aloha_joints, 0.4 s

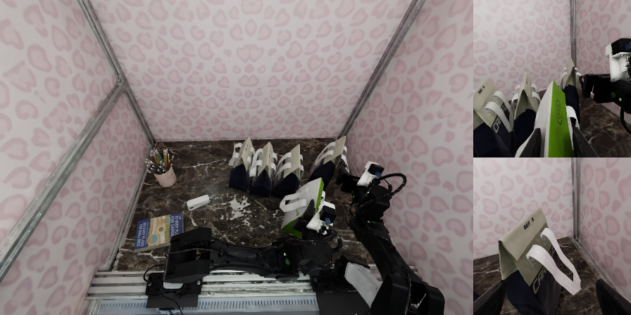R joints -19 55 22 29 -7 7, 339 -394 237, 98 -19 -8, -20 -97 -14, 89. L joints -89 108 77 32 -66 5, 167 -182 300, 92 -39 -1, -39 -92 -7, 31. Camera -103 70 877, 63 0 -77, -2 -100 -1
[-1.556, 1.893, 1.348, 0.553, -1.144, 0.087, 0.35, -0.333, 0.953, 0.378, 0.509, -0.126, 0.125, 1.00]

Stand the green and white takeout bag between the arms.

[-1.552, 1.984, 1.392, 0.567, -1.072, 0.079, 0.00, -0.333, 0.953, 0.378, 0.509, -0.126, 0.125, 1.00]
